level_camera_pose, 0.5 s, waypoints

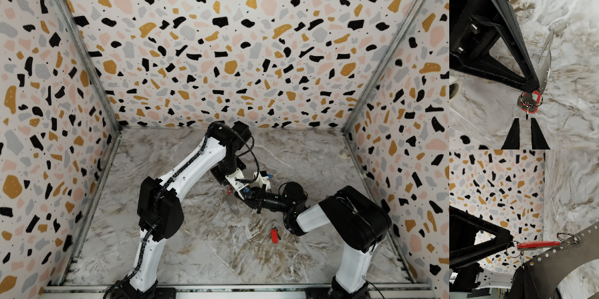R 66 738 415, -97 1 24, 1 100 -2, 2. L 40 713 447, 15 99 2, -82 14 -55, 13. Camera 875, 2 77 64, 100 -2 0
R516685354403501524501600498002 L510678362515599502418514445013

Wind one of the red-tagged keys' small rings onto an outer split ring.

R516685354403501524501600498001 L511673363519598506418520446000
